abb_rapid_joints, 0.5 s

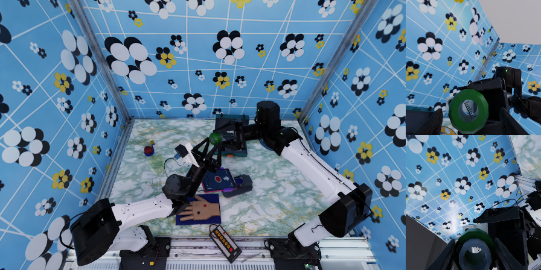R joints 28 90 87 -18 -66 103, 285 17 380, -9 99 -14, -52 -17 -84, 46. L joints -54 72 33 70 -20 -23, 262 36 377, 75 -47 47, -66 -56 50, 67. Camera -119 67 883, 64 0 -77, 1 -100 0
T_ROB_R: MoveAbsJ [28.3,89.7,87.3,-18.2,-66.2,102.8], vmax, fine, tool0;
T_ROB_R: g_MoveTo 46.1;
T_ROB_L: MoveAbsJ [-54.3,72.1,33.3,70.0,-19.9,-23.1], vmax, fine, tool0;
T_ROB_L: g_MoveTo 66.6;

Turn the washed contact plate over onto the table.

T_ROB_R: g_MoveTo 39.0;
T_ROB_L: MoveAbsJ [-53.9,72.9,35.2,70.1,-20.1,-23.1], vmax, fine, tool0;
T_ROB_L: g_MoveTo 51.9;
